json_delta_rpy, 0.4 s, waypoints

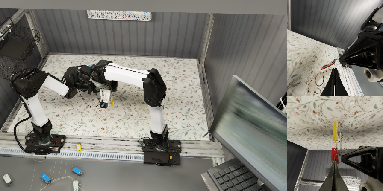R 209 -33 219, 60 -10 -79, 13 99 -3, 1. L 228 -5 195, -10 -99 -1, -90 9 44, 2. Camera -612 -248 1045, 68 4 -73, 6 -100 0

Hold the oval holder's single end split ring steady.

{"right": {"rotation": {"roll": 0.6, "pitch": 0.3, "yaw": 0.1}, "grip": 0.00}, "left": {"rotation": {"roll": -1.9, "pitch": -17.2, "yaw": -0.5}, "grip": 0.00}}
